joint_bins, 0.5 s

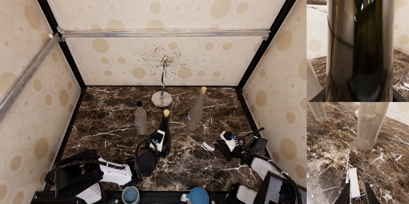R joints -27 67 20 -11 -56 -56, 255 -279 90, 64 60 -47, 70 -71 5, 24. L joints -69 87 23 62 -42 2, 250 9 192, 91 -42 -4, -42 -90 -5, 69. Camera -127 54 899, 63 0 -77, 1 -100 0

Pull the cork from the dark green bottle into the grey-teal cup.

149 102 157 89 132 148 127 157 125 123 129 195 126 79
